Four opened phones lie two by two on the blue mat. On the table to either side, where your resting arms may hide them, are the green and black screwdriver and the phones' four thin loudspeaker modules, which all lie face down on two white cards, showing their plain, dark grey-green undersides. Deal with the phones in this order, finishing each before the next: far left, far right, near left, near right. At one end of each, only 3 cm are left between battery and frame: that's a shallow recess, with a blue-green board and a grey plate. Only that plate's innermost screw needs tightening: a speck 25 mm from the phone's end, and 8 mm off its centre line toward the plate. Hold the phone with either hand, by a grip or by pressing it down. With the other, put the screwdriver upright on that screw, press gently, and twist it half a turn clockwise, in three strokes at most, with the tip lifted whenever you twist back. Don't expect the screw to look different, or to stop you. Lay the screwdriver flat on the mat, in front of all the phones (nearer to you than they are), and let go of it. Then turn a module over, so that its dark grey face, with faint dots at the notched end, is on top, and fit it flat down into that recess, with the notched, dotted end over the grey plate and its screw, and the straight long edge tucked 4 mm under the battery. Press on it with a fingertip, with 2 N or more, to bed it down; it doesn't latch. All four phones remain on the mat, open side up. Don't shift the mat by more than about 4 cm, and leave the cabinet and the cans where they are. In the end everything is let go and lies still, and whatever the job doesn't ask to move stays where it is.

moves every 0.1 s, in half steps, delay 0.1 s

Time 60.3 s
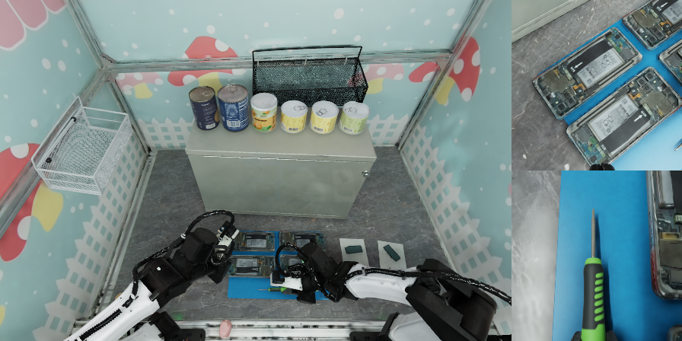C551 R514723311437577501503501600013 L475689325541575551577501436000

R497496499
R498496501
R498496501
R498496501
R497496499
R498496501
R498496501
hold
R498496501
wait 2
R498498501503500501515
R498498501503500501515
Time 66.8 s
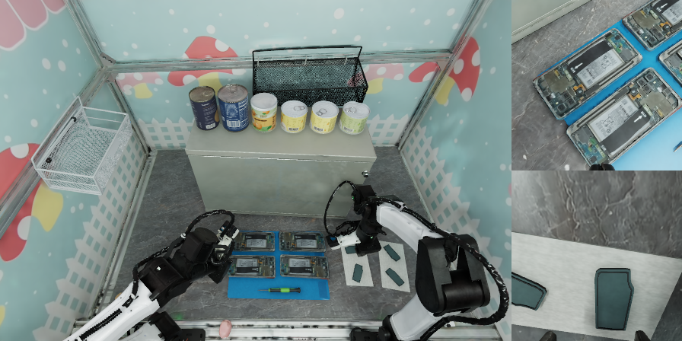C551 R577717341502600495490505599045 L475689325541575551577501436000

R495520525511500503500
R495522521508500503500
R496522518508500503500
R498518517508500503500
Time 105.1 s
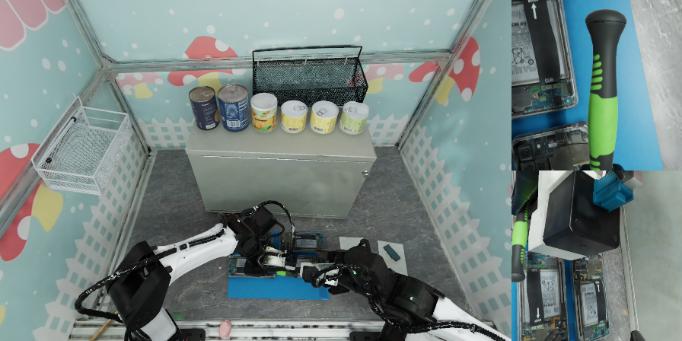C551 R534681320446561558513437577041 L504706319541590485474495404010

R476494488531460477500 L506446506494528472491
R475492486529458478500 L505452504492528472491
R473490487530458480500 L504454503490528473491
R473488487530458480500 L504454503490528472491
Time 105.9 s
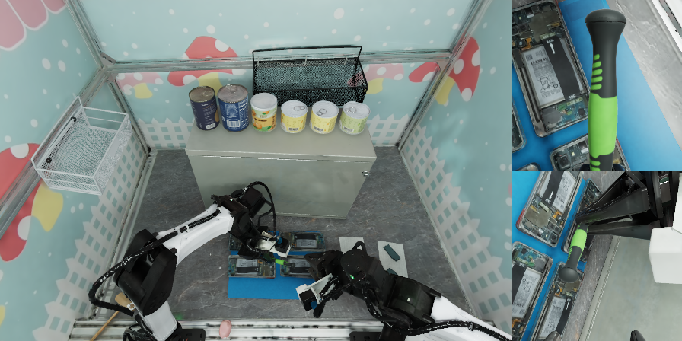C551 R529680316439559553471421554041 L504700326553580471454498411010

R474474489522468491500 L502454495490520476491
R474474489522468491500 L502454495490518476491
R474476489520468491500 L501454497491518478491
R477478492515476494500 L500458491492514481491
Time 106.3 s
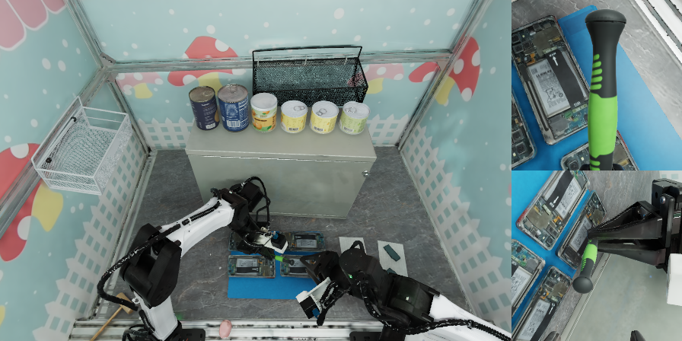C551 R526679315436558550458419541041 L505698327556576466447500415010

R483482493511484499500 L502462487492510484491
R488482495505490502500 L501466484493506486491
R489482497504492503500 L502468487492504489491
R490482498502494504500 L502468490493502490491
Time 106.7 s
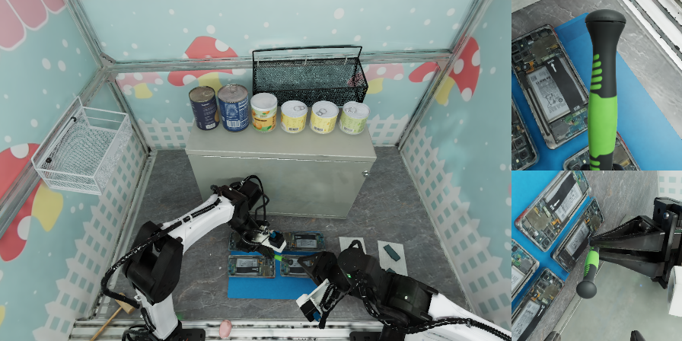C551 R525678315435558548453419534041 L504697327556574463444502417010

R490484498502494504500 L502468490493502490491
R492488497 L503472492494500492491
R495494498 L501480493496500493491
L500488496
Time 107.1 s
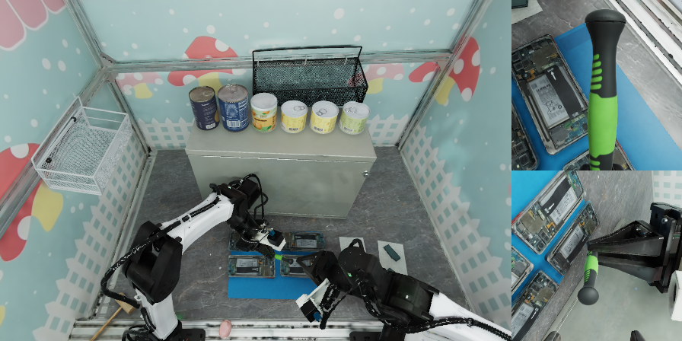C551 R524677314433557547453418532041 L505695327558571461443501418010

L499490498
L500492500
L500494500
L500494500
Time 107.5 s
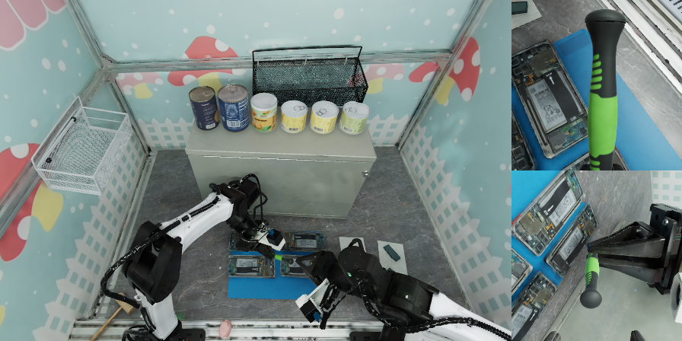C551 R524676314432557547453418532041 L505694326559570459443500418010

L500496500
hold
hold
hold
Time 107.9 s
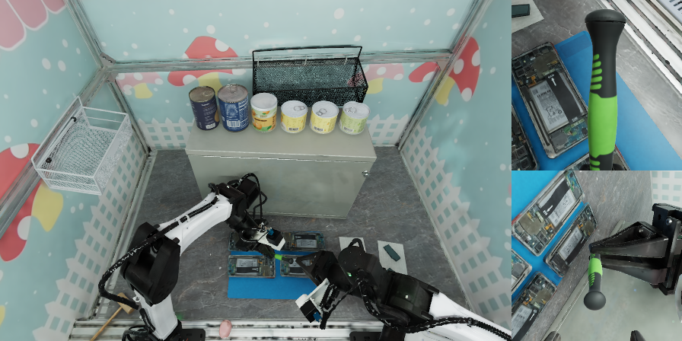C551 R524676314432557547453418532041 L505693326560570460443502418010

hold
hold
hold
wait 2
L498504501
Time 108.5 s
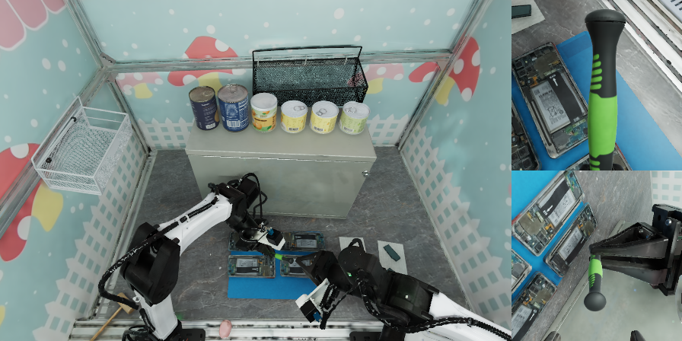C551 R524676314432557547453418532041 L505693326560570461443502418010

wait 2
R482516517501502502500
R461532530
R463534529
R465542528
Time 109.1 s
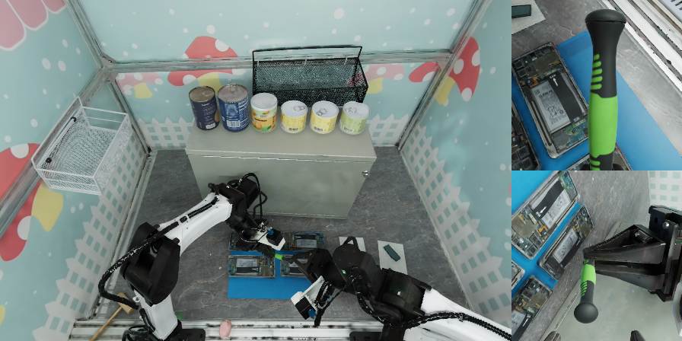C551 R520678317432557547453418532041 L505693326560570461443502418010

R470540525
R472536524
R482534517
R486530512
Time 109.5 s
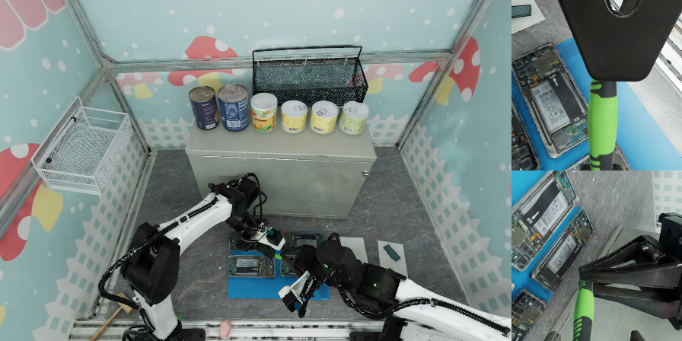C551 R514682321432557547453418532041 L505693326560570461443502418010

R489530510
R491534509
R495536507
R497534506
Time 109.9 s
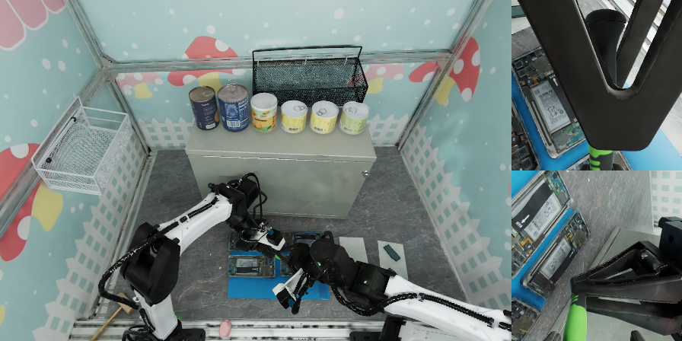C551 R511683323432555548454417531041 L505693326560570461443502418010

R497534506
R497536506
R500532504
R504528500
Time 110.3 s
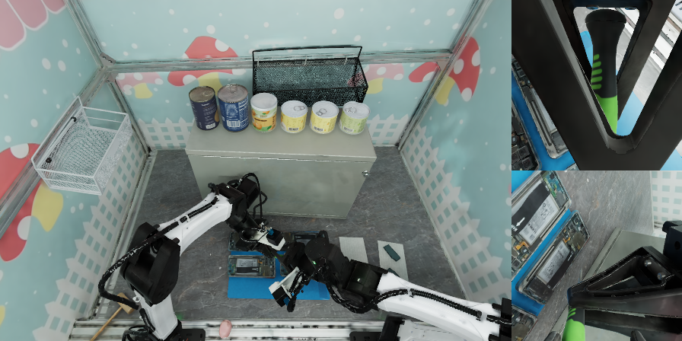C551 R509685324432555548454417531041 L505693326560570461443502418010

R508524498
R510524497
R512526496
R512526496495502496500
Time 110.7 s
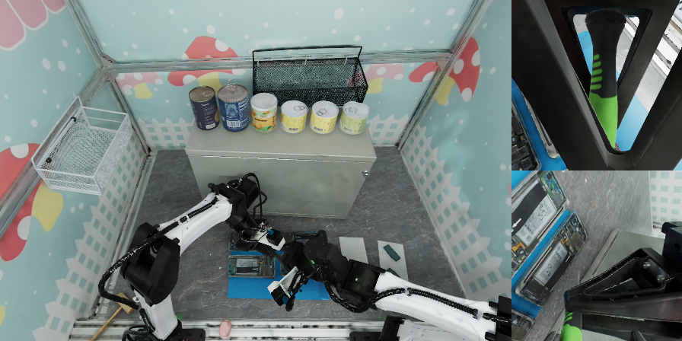C551 R508685325431555548455416530041 L505693326560570461443502418010

R510524497
R505514497
R504508498
R503504501
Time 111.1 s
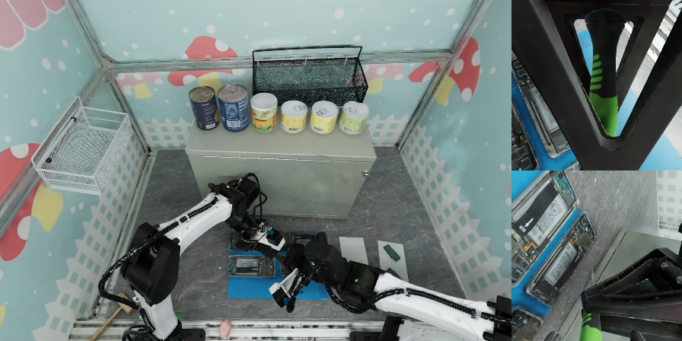C551 R509688324432556547454417532041 L505693326560570461443502418010

hold
hold
hold
hold
R500500500500500500460
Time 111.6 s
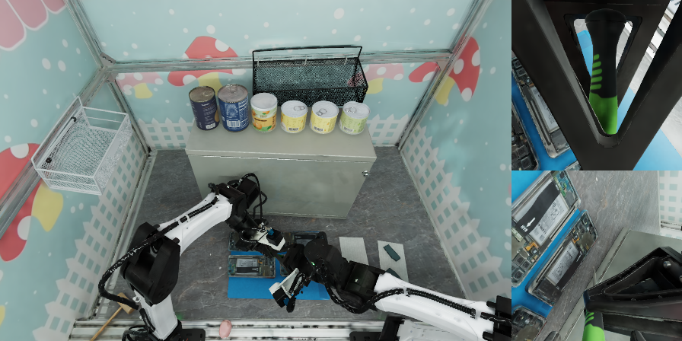C551 R509688324433557547454418532041 L505693326560570461443502418010

R500500500500500500460
R500502500500500500481
R500500500502500499488
R500500500502500499488
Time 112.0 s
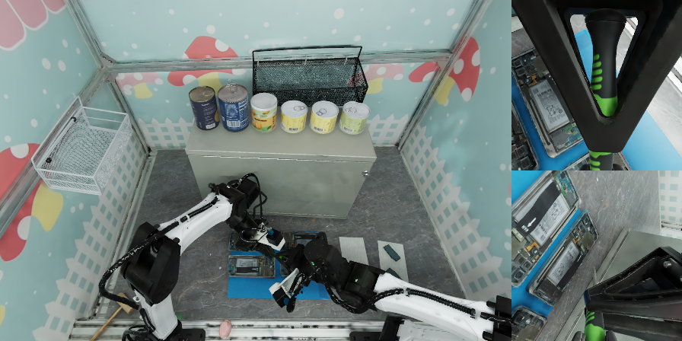C551 R509689324433557547454418533012 L505693326559570460443502418010

R500500500502500499488
L500498500500500500527
L502498499500500500527
L500498500500500500520
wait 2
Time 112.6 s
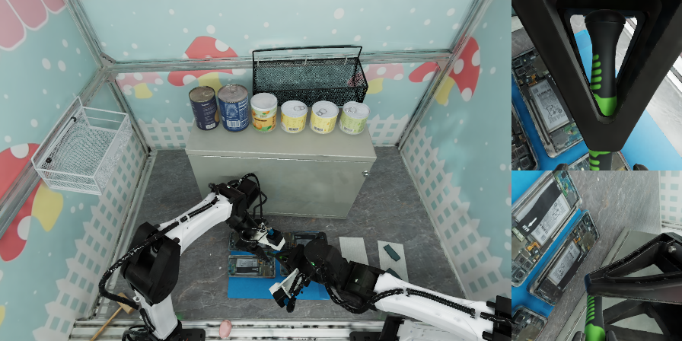C551 R509689324433557548453418533012 L505693326559570460443502418035

hold
L483478511
L465458523
L450438533
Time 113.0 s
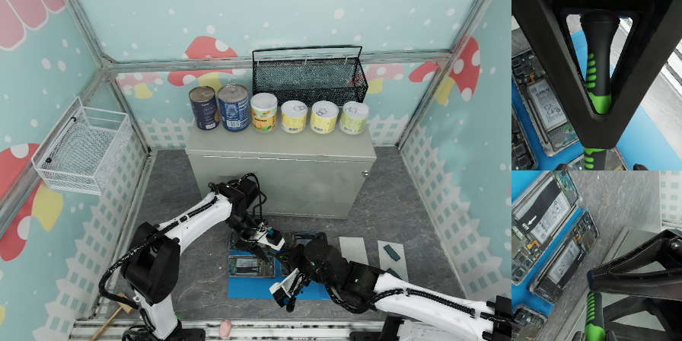C551 R510689325433557548453418532012 L504692327559570460444501417035

R525496500490502489490 L475468534512500498464
R550496501482506478490 L505506522523502497464
R571492497474508468490 L528536519534500496486
R577482491471506466490 L541542530543498491500
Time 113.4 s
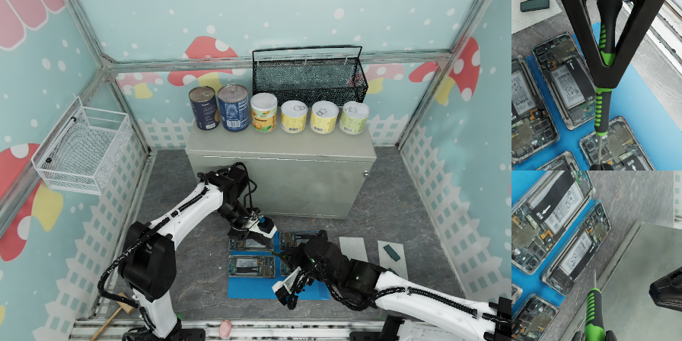C551 R514690326439563548449422537012 L500689333561571465445506417000

R578490486464504462490 L547530545553494488500
R584504483460502458490 L551520559559492483500
R580516494456502455490 L553518562560490482500
R575524501456500455490 L555518566560490482500
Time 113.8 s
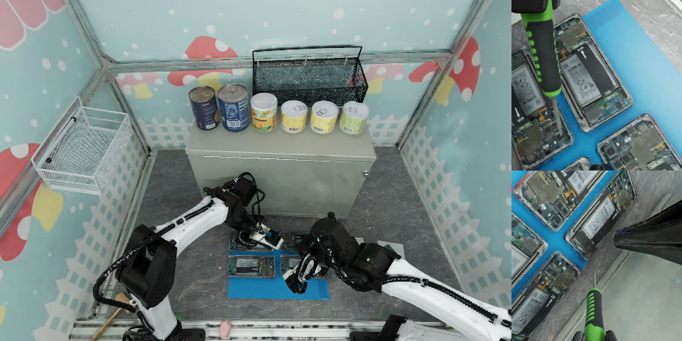C551 R524685329452576544441435549012 L505698334561576477445520419000

R568524509456500455490 L557514569560488482500
R566520513455500458490 L558510571562488481500
R563514516455500458490 L559506573563488478500
R563514516456500460490 L559502573563488478500
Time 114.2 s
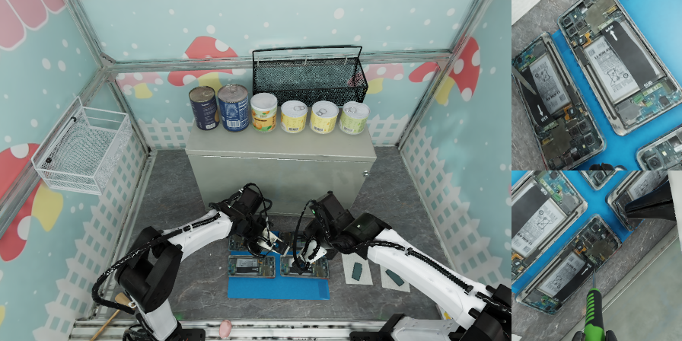C551 R533688338472590532433458561012 L510707339564577495448539424000

R564514509455502458490 L559500573563488478500
R566516506455502458490 L558504571563488478500
R564520500460502462490 L549514562551490480500
R560526493464502467490 L541516555538490482500
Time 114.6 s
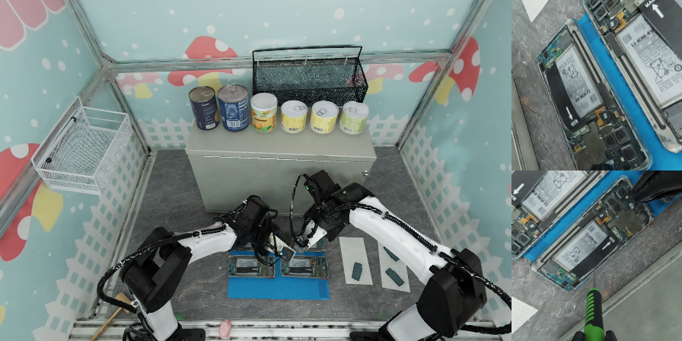C551 R539691347488598518430479569012 L517713345568572514452558434000

R549532481474500476490 L531510547530492484500
R537530476479498482490 L527504538524494485500
R530528475483498489490 L521500527519496485500
R525530475484498491490 L518498522516496487500
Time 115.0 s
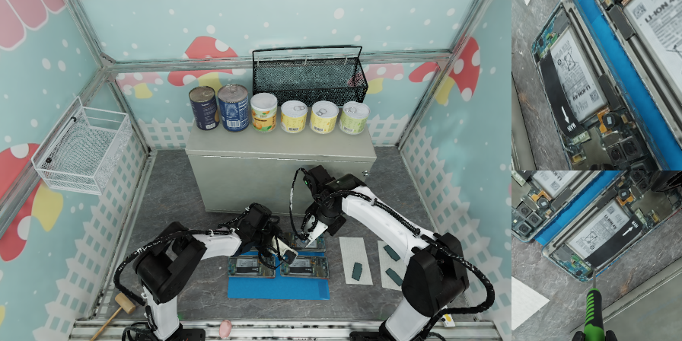C551 R544695350497599512430489570013 L519720349569569522455565439000

R524532476484498491490 L517496518514498488500
R519530476485498492490 L516494517512498489500
R519528476485500492490 L516494517512498489500
R521528475485500492490 L514498513511498492500
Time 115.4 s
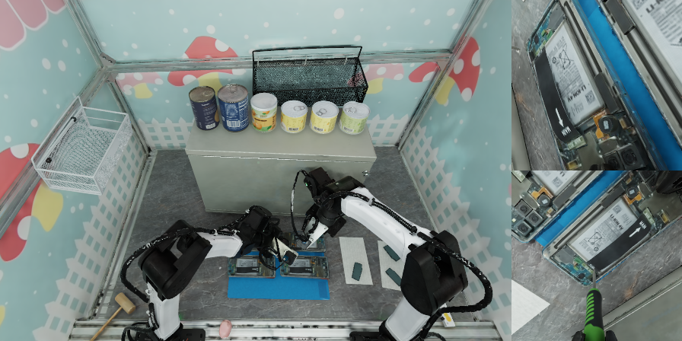C551 R545698350497599511429490570013 L520722350570568523456567440000

R519528476485500492490 L511504512510498493500
R518522475485500492490 L509502509508498494500
R517516473485500492490 L506502506506498494500
R517512473486500494490 L504502503505498497500
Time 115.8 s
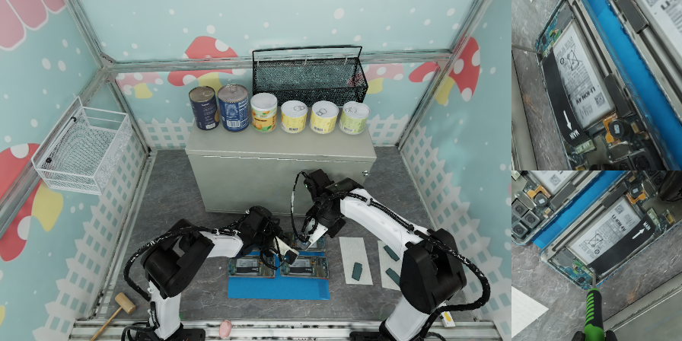C551 R545700351497599511429490570013 L521722351571565525457569442000

R518512470485500492490 L504504503
R520510469485500492490 L504504503
R516508471485500492490 L504502503
R515506472487500493490 L502504504
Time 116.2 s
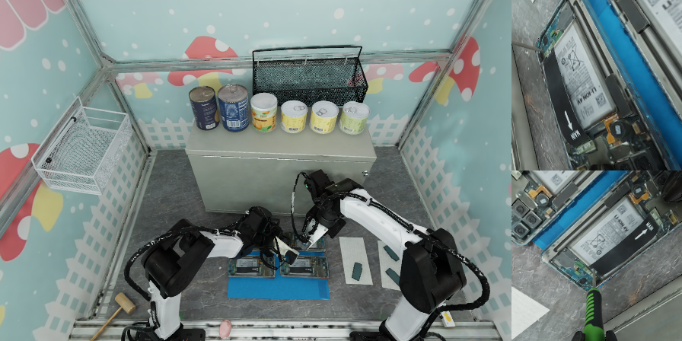C551 R545701350498599510429491570013 L521722351572565526458570442000

R511504478488500495490
R506502486494498497490
R503500494
hold
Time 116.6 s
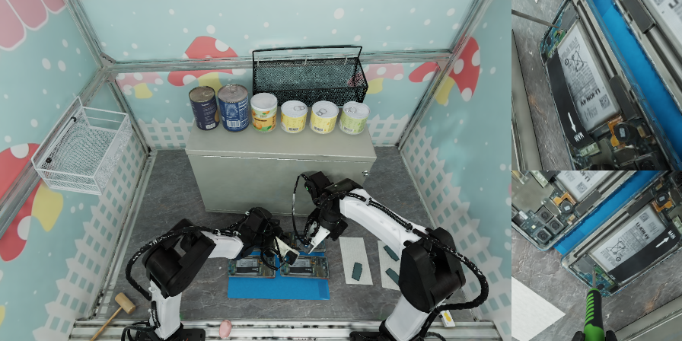C551 R547702347501600505429497570013 L521722352572563527459571444000

L497504499
L497502499
hold
L497502499
L497502499
hold
hold
hold
hold
L497502499
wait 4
R497504504
R494506506
R495508507
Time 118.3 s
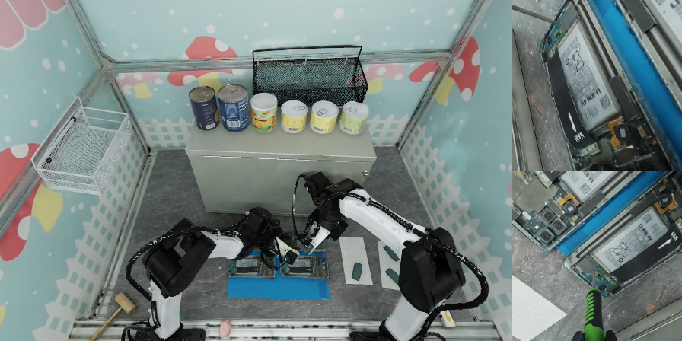C551 R547702347501600505429497570013 L521722352572563527459571443000

R497510508
R498508505
R500508504
R499506503
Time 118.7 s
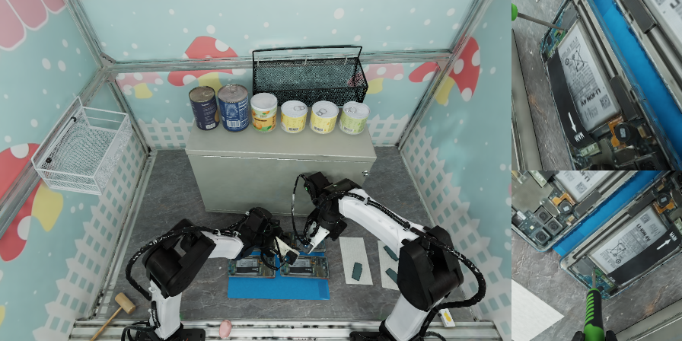C551 R547703348501600505429497570013 L521722352572563527459571443000

R501508502
R502508499
R502508499
R502508499
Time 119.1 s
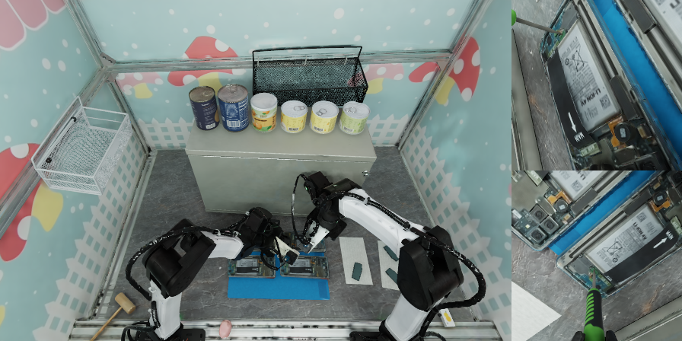C551 R547703348500600506429496570013 L521722352572563527459571443000

R502508499
R502508499
R502504499
hold
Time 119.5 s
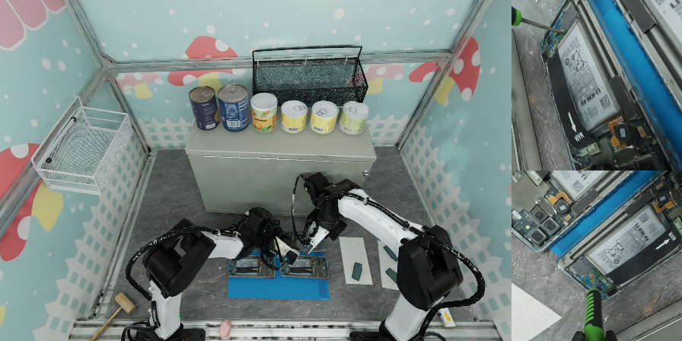C551 R547704348501600505429497570013 L521722352572563527459571443000

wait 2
R501506497497500499490
R502512495
R502516495495500498490
R502516495
R502514495
R502514495496540500490
R502514495496578500490
R502514495496610502490
R502514495495626503490
